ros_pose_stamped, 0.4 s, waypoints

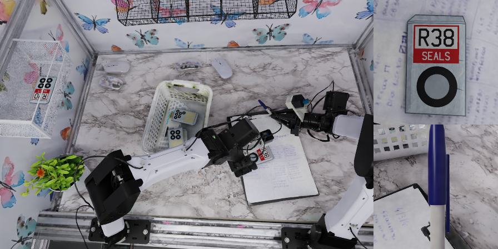R 394 -210 68, 32 91 -28, 94 -35 -6, 7. L 240 -100 93, 18 -45 -88, -93 -37 0, 85. Camera 0 -5 854, 41 12 -90, 5 -99 -11
right_pose: {position: {x: 0.3937, y: -0.2100, z: 0.0676}, orientation: {x: -0.666, y: -0.443, z: -0.480, w: 0.362}}
right_gripper: {position: 0.0075}
left_pose: {position: {x: 0.2401, y: -0.0997, z: 0.0925}, orientation: {x: 0.801, y: -0.545, z: 0.206, w: 0.140}}
left_gripper: {position: 0.0850}

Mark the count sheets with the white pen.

right_pose: {position: {x: 0.4003, y: -0.2124, z: 0.0623}, orientation: {x: -0.643, y: -0.448, z: -0.511, w: 0.352}}
right_gripper: {position: 0.0000}
left_pose: {position: {x: 0.2527, y: -0.1281, z: 0.0649}, orientation: {x: 0.789, y: -0.542, z: 0.241, w: 0.161}}
left_gripper: {position: 0.0859}
